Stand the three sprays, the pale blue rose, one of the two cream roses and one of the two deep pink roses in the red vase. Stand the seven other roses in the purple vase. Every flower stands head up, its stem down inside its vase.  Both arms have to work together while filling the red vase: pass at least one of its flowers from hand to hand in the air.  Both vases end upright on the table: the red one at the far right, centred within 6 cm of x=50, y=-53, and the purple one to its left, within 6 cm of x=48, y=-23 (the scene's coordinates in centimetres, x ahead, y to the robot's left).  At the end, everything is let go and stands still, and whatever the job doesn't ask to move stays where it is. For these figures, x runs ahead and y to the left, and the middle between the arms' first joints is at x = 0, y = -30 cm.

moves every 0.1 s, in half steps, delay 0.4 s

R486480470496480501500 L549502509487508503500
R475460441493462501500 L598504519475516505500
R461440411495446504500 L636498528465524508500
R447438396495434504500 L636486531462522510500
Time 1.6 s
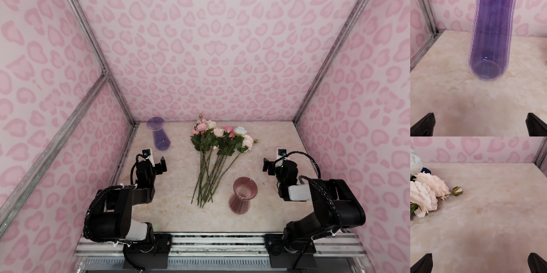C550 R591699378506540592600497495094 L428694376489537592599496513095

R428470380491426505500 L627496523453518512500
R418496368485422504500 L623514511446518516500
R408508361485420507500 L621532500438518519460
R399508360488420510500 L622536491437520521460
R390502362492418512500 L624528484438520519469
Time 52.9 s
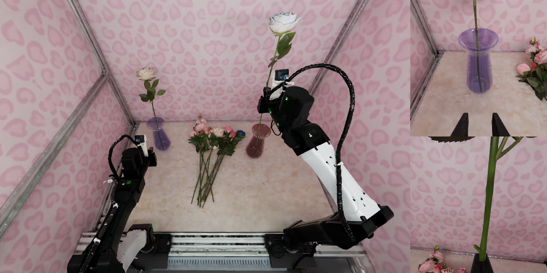C550 R560589390492501600600497508000 L432661369496538593600500504026

R505448509531486506500
R496434493531490506500
R491430486528492506500
R496432485525494505500
R499438486522496505500
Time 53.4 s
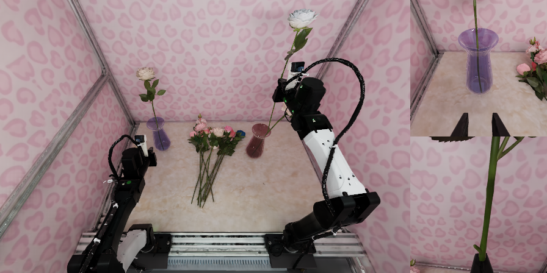C550 R574596406491501600600497509000 L432661369496538593600500504026

R500440487522498505500
R503442487522500505500
R503450487518500503500
R504460489513500503500
R502472490508500501500
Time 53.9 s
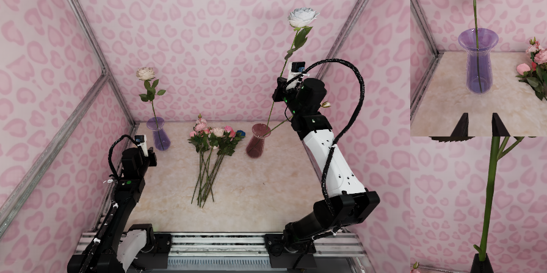C550 R572593406487497599599498513000 L432661369496538593600500504026

R504480492
R502488493
R501494494
R501494494
R501496494
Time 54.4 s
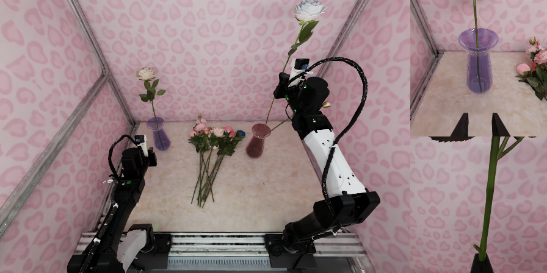C550 R573588406487490599599498513001 L432661369496538593600500504026

R501498494
hold
hold
R500504500
R500508503
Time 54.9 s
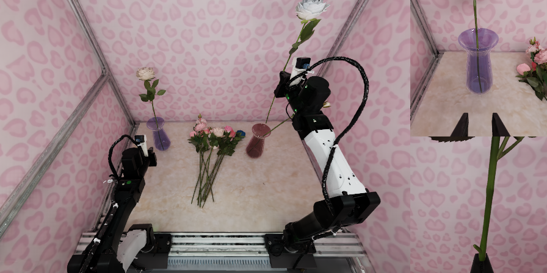C550 R573587405487488599599498512001 L432661369496538593600500504026

R500508503
R500508503
R500508503
R500506503
R500506503
R500504503
R500504503
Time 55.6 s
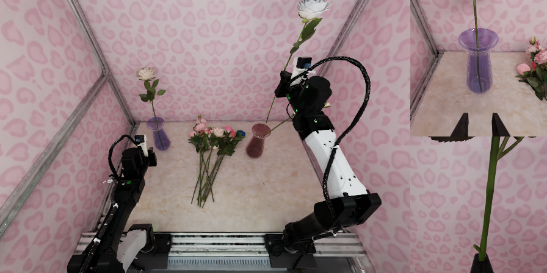C550 R573586405487488598599498512001 L432661369496538593600500504026

hold
R500534503
R498564501498502501500
R501602504
R502612506500502503500
R505610506504502505500
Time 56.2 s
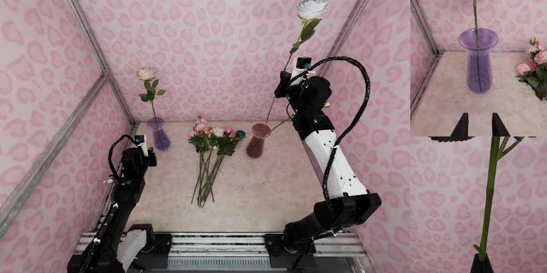C550 R573587405487489599599498512001 L432661369496538593600500504026

R508602504508502506500
R508592501509502508500
R507586499510502510500
R504582499509500511500
R504586502509500511500
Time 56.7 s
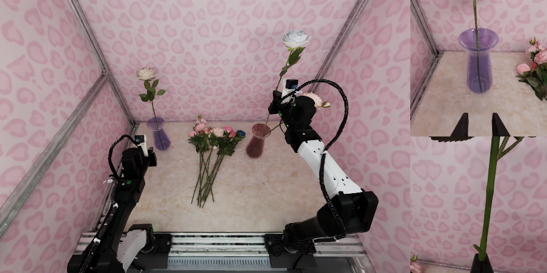C550 R573612406487497599599498513001 L432661369496538593600500504026

R504594505506500511500
R502606512503500510500
R500596510502500509500
R499576506502500506500
R501536502507500505500
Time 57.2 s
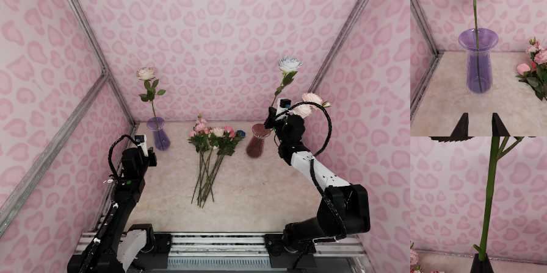C550 R574635405488498599599502512001 L432661369496538593600500504026

R500512500508500504500
R500508500505500503526
R500516500503500503526
R501522502500500503517
R501526502
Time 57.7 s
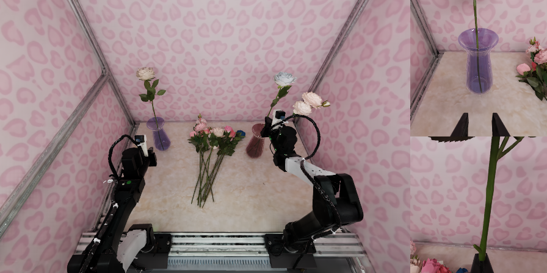C550 R574647406488498599599504512001 L432661369496538593600500504026

R500528503
R500522503
R505500452
R510480404
R489480382492500499500
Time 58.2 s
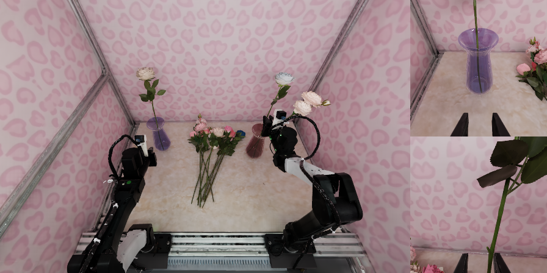C550 R574647406488495599599505512025 L432661369496538593600500504026

R466468388487502497500
R420514439467504494500
R380578479441504491500
R365618509422508486500
R372614517419512483500
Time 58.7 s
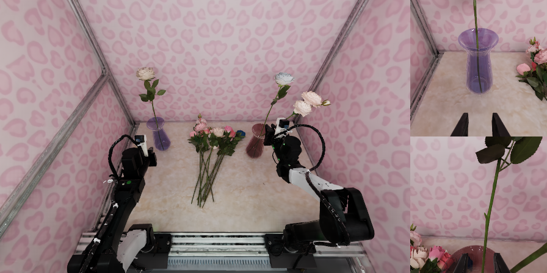C550 R574645391489497599599506512025 L432661369496538593600500504026

R380600508424516482500
R384594497425516481500
R385598483425514481500
R386602471424514479500
R388606460425512481500
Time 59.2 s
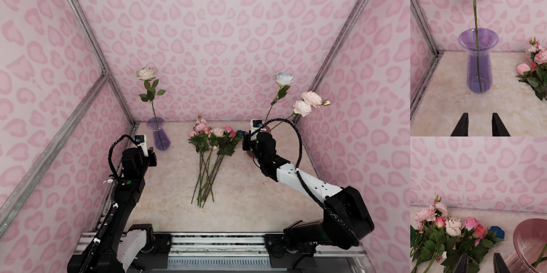C550 R542659391485534593599506514025 L432661369496538593600500504026

R390608450427512480500
R396614442432510480500
R400616437436506482500
R407624436442502483500
R410628437446500485500
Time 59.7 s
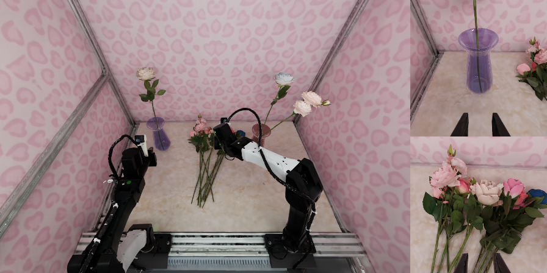C550 R515675393489567573599505510025 L432661369496538593600500504026

R452588444460500486500
R490548449473500486500
R519508456481500487500
R515484475491500492500
R511482478495498494500
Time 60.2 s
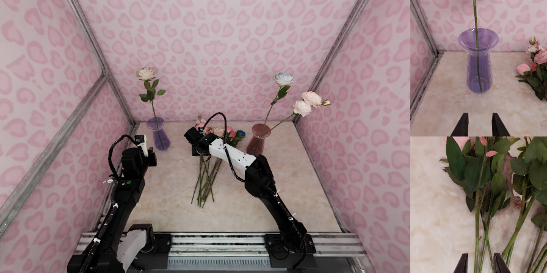C550 R489698389493587550600504507025 L432661369496538593600500504026

R510486481494498492500
R510490481495498494500
R506488485496498495500
R504500486
R502498490
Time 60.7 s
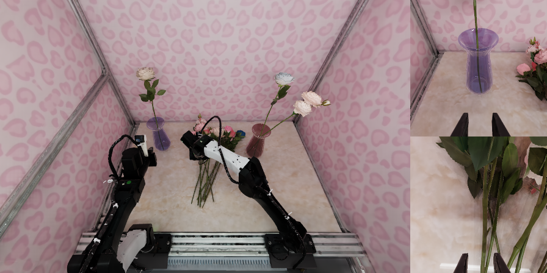C550 R489703385497591542600500506025 L432661369496538593600500504026

R499496496
R500496500
R500494503
R500496503
R500494503
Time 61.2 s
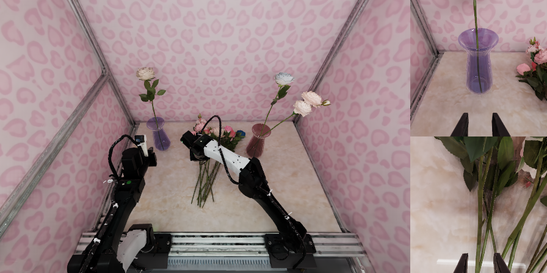C550 R490702383499592540600498507025 L432661369496538593600500504026

R500496503
R500496503
R500496503
R500496503
hold
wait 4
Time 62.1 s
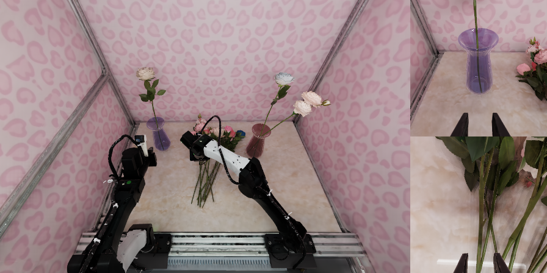C550 R490702383499591540600499507025 L432661369496538593600500504026

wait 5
R500518500500502500500
R500534500500504500500
R500542500500506503500
R495538504501506504500
R494520508502506506500
R490508510505506506500
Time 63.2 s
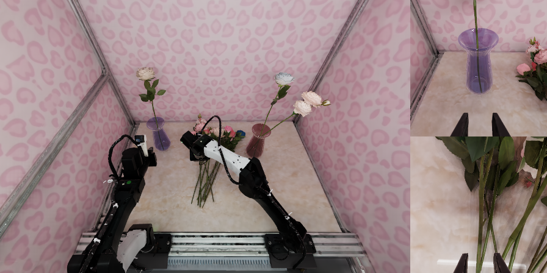C550 R490703382499592540600498507025 L432661369496538593600500504026

R492512509505504506500
R495518504
R498520504
R497516505
R495512507
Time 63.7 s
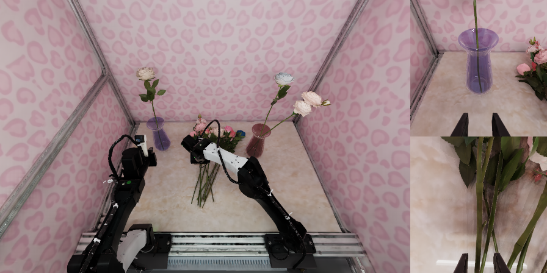C550 R490709382499592540600498506025 L432661369496538593600500504026

R497506505
R497500505
R497498505
R498500504
hold
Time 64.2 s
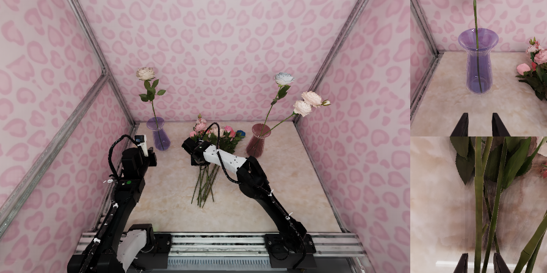C550 R490713382499592540600499506025 L432661369496538593600500504026

R498500501501504502475
R498500501500502500475
R500500500500502500491
hold
hold
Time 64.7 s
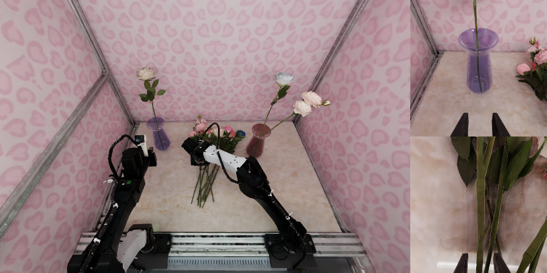C550 R490713383498591541600500505009 L432661369496538593600500504026

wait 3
R500470503504500499498
R499438506509500498499
R499406508517500499499
R501384507522500498499
R503354503536498499499
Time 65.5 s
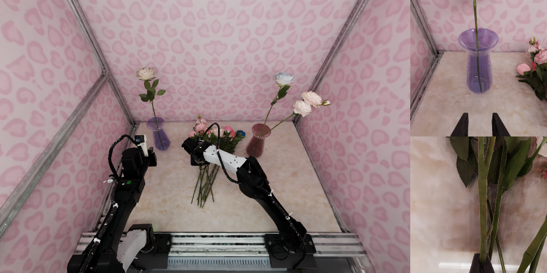C550 R490712383499591541600500504002 L432661369496538593600500504026

R501326504548498499499
R502308506560498500499
R503308510564498499499
R520326512563498498499
R535338515564500497499
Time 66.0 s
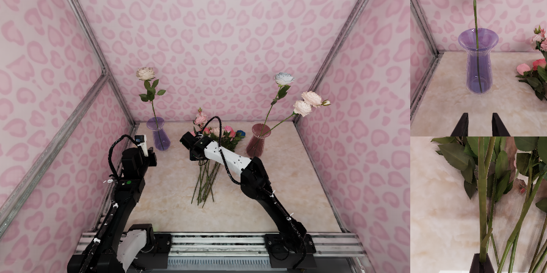C550 R490692384498585553600500503002 L432661369496538593600500504026

R565350514562500496499
R579344515562500501499
R592338515561498505499
R596334520562498509499
R604338523560500508499
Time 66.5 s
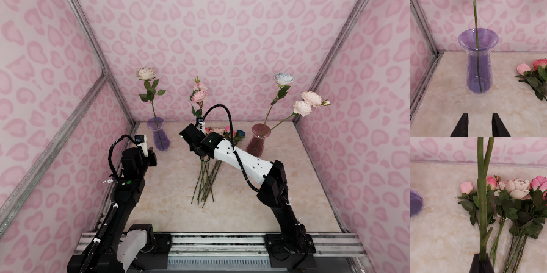C550 R494659383495562579600499507002 L432661369496538593600500504026

R605344521558500507499
R598350513556498506499
R596352507556496506499
R591354501556492506499
R590352496558490504499
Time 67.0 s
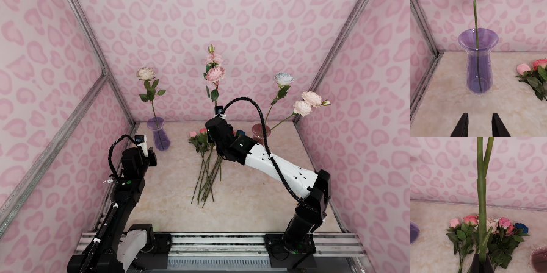C550 R515631383492534594600499509002 L432661369496538593600500504026

R586352489558490504499
R584352486561490505499
R584356489564492502499
R586362495565492501499
R583410536553492498499
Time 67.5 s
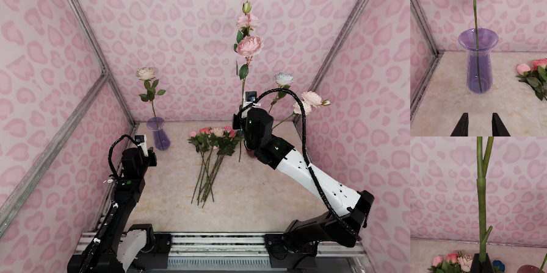C550 R539604383493503600600500507002 L432661369496538593600500504026

R579454572539488497499
R567498598523486497499
R549528615512482496499
R527538597509480498499
R517528569513480500499
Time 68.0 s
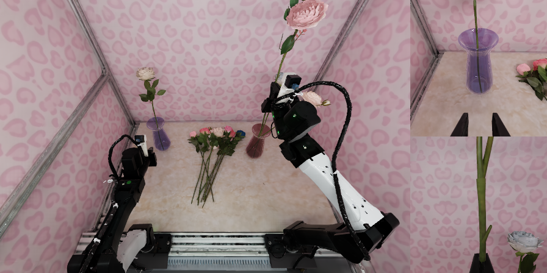C550 R561583384498474597600501503002 L432661369496538593600500504026

R501496527518482500499
R492480506521486501499
R486484501516490500499
R488492504513492500499
R489500506510494500499
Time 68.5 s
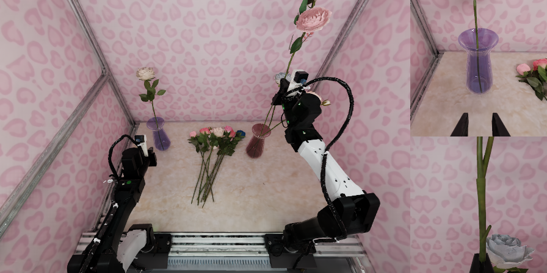C550 R576592404495474596600500505002 L432661369496538593600500504026

R492500506507494499499
R494504508506496501499
R495508509
R498506507
hold
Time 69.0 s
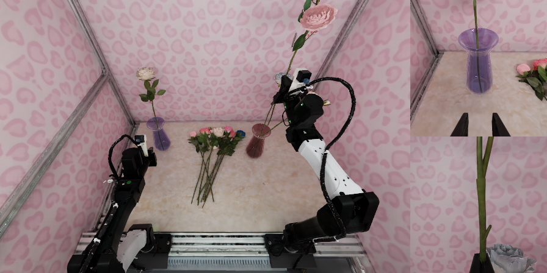C550 R574589403492468595600500508002 L432661369496538593600500504026

hold
R502496496
hold
hold
hold
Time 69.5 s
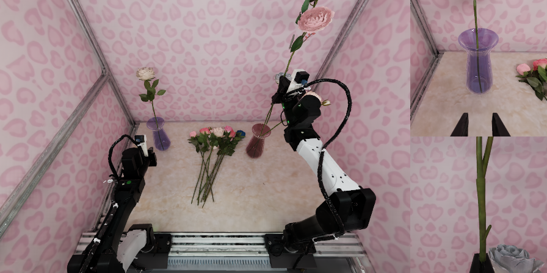C550 R574590404491467594600500510002 L432661369496538593600500504026

R498534501500498497499
R494568505499496496499
R494608508496496495499
R497616505
R501612502503500497499
R503608503504500499499
R504606505504500499499
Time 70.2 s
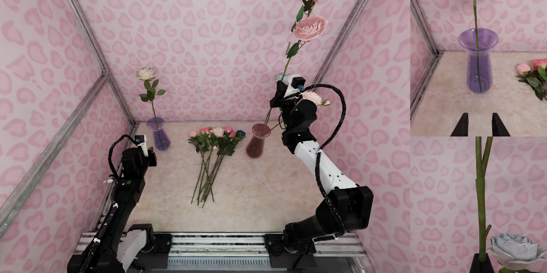C550 R573600405489470595599500511002 L432661369496538593600500504026

R504606505504500499499
R504604505502500499499
R503600503502500499499
R504574499
R504552499510502500499
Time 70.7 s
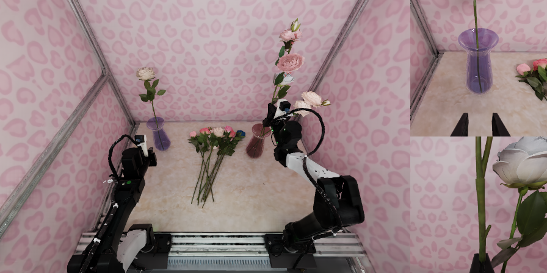C550 R572629406488478597599499512002 L432661369496538593600500504026

R505516496511502501499
R505490496513502500499
R505480496511500501525
R504484499508500501525
R503492500504500499517
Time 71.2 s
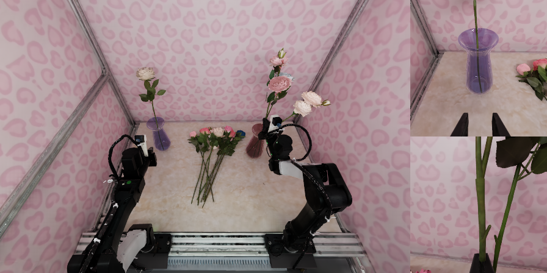C550 R572651407487483598599499513002 L432661369496538593600500504026

hold
R503504503
R503504503
R506494459
R510484414
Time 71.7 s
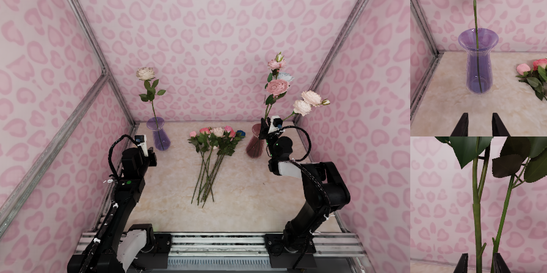C550 R572649406487477596599498513025 L432661369496538593600500504026

R507478386491506502500
R501456383490512503500
R473480432471520506500
R443530474448524506500
R423584516429526504500
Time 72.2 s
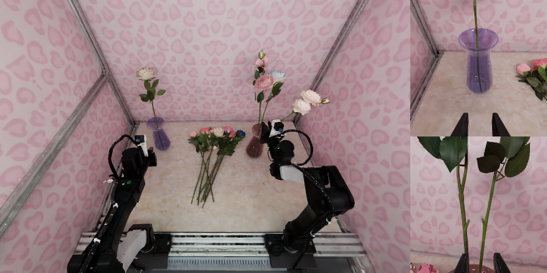C550 R574650396487481597599498513025 L432661369496538593600500504026

R421600533420530503500
R421606536422532502500
R417614534422532502500
R413626527422532502488
R413630517424532502488
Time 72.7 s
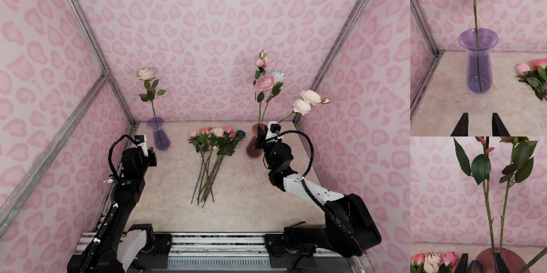C550 R559647389494500600600505506025 L432661369496538593600500504026

R417636503427532503494
R424640492429532501500
R437640479430534500500
R446636469429536498500
R462620456429536498500
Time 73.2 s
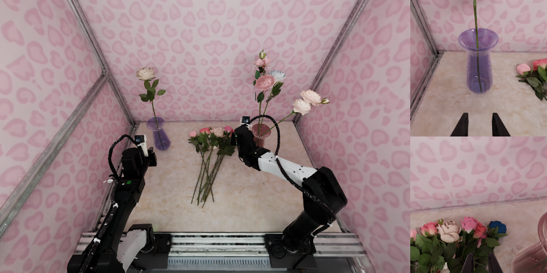C550 R536667399505543590599508490014 L432661369496538593600500504026

R471606449430534500500
R482588443429532504500
R489576439427530505500
R504554438442520501500
R521538437457512494500
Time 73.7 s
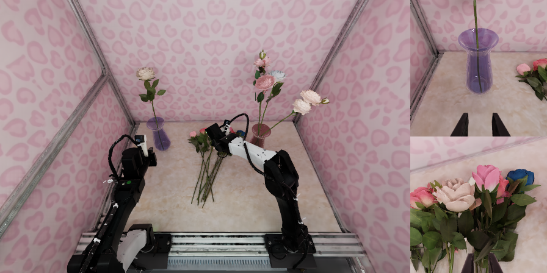C550 R521689402515571568596507472014 L432661369496538593600500504026

R532522438468506490500
R526508459480504491500
R522502470485504491500
R521500475490502490500
R516498482491502492500
